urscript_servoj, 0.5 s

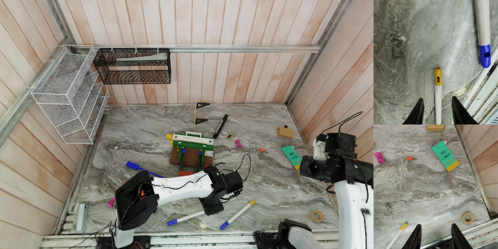R joints -18 54 68 -75 1 1, 196 -374 233, 45 -16 -88, -34 -94 0, 39. L joints -70 108 82 -63 0 4, 126 -26 64, 1 -1 -100, -96 -28 -1, 36. Camera -123 71 887, 63 -2 -78, -2 -100 0
servoj([-0.3174, 0.9447, 1.1950, -1.3074, 0.0226, 0.0220]) # right
rq_move(150) # right
servoj([-1.2150, 1.8924, 1.4247, -1.0914, -0.0032, 0.0768]) # left
rq_move(156) # left

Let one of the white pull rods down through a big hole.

servoj([-0.3126, 0.9552, 1.1950, -1.3069, 0.0230, 0.0251]) # right
servoj([-1.2137, 1.9036, 1.4233, -1.0943, 0.0015, 0.0794]) # left
rq_move(158) # left
